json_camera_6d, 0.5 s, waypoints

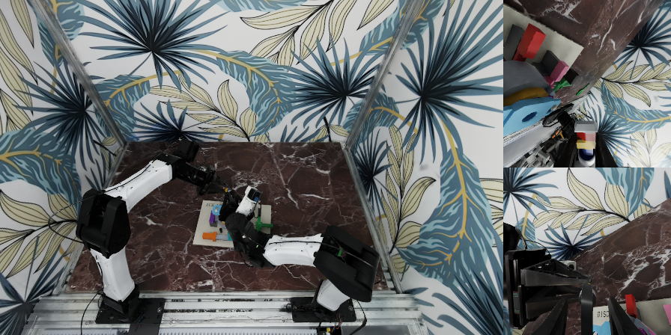R -66 100 810, -24 -66 71, 77 32 55, 40. L -93 77 849, 83 40 38, 48 -86 -16, 17. Camera 890, 1 -62 -79
{"right": {"position": [-0.066, 0.100, 0.810], "rotation": [0.596, -0.678, -0.429, 0.767, 0.325, 0.553], "gripper": 0.040}, "left": {"position": [-0.093, 0.077, 0.849], "rotation": [-0.262, -0.313, 0.913, 0.484, -0.861, -0.156], "gripper": 0.017}}

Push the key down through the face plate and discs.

{"right": {"position": [-0.066, 0.101, 0.811], "rotation": [0.597, -0.676, -0.431, 0.767, 0.326, 0.552], "gripper": 0.000}, "left": {"position": [-0.093, 0.077, 0.849], "rotation": [-0.263, -0.315, 0.912, 0.485, -0.860, -0.157], "gripper": 0.004}}
